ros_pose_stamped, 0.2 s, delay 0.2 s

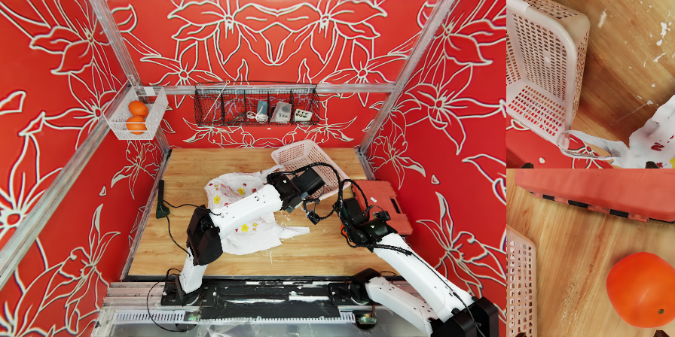R 231 -310 134, 57 -37 -74, -82 -31 -48, 74. L 296 -84 205, 55 -20 -81, -49 72 -50, 62. Camera -126 68 875, 64 1 -77, 0 -100 -1
right_pose: {position: {x: 0.2311, y: -0.3104, z: 0.1343}, orientation: {x: -0.724, y: 0.587, z: -0.361, w: 0.038}}
right_gripper: {position: 0.0738}
left_pose: {position: {x: 0.2956, y: -0.0837, z: 0.2052}, orientation: {x: -0.322, y: 0.896, z: -0.195, w: 0.234}}
left_gripper: {position: 0.0617}

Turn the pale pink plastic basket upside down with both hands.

right_pose: {position: {x: 0.2924, y: -0.2992, z: 0.1489}, orientation: {x: -0.728, y: 0.546, z: -0.299, w: 0.288}}
right_gripper: {position: 0.0510}
left_pose: {position: {x: 0.3325, y: -0.1328, z: 0.1492}, orientation: {x: -0.256, y: 0.915, z: -0.148, w: 0.275}}
left_gripper: {position: 0.0614}
